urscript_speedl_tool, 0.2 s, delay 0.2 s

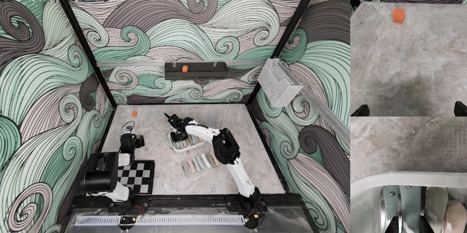R 3 847 503, -19 96 18, 93 12 34, 23. L -278 813 502, -10 52 85, 99 -1 12, 93. Camera 876, -1 76 64, 100 1 0

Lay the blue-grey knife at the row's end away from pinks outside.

speedl(in_tool([0.021, 0.008, -0.165, 0.00, 0.01, 0.00]), a=5) # right
rq_move(255) # right
speedl(in_tool([0.000, 0.000, 0.000, 0.00, 0.00, 0.00]), a=5) # left
rq_move(0) # left
